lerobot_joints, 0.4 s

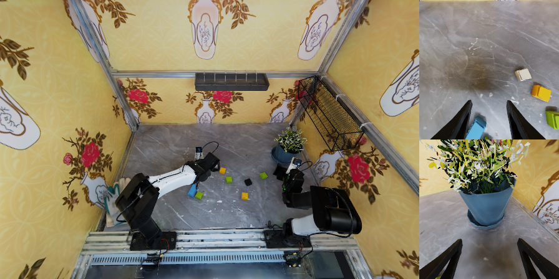R joints -9 84 10 52 10 8, 332 -384 77, 88 -31 -36, -35 -93 -7, 92. L joints -45 95 60 -30 -32 -42, 324 105 101, 63 11 -77, 11 -99 -6, 57. Camera -133 58 885, 64 -1 -77, -2 -100 0
{"right_j1.pos": -8.6, "right_j2.pos": 83.6, "right_j3.pos": 9.7, "right_j4.pos": 52.1, "right_j5.pos": 10.0, "right_j6.pos": 7.9, "right_grip.pos": 100, "left_j1.pos": -45.4, "left_j2.pos": 94.6, "left_j3.pos": 60.0, "left_j4.pos": -29.7, "left_j5.pos": -32.0, "left_j6.pos": -42.4, "left_grip.pos": 62}

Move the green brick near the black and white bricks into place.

{"right_j1.pos": -8.6, "right_j2.pos": 83.6, "right_j3.pos": 9.7, "right_j4.pos": 52.1, "right_j5.pos": 10.0, "right_j6.pos": 7.9, "right_grip.pos": 100, "left_j1.pos": -49.4, "left_j2.pos": 109.5, "left_j3.pos": 82.1, "left_j4.pos": -49.6, "left_j5.pos": -21.3, "left_j6.pos": -50.6, "left_grip.pos": 61}
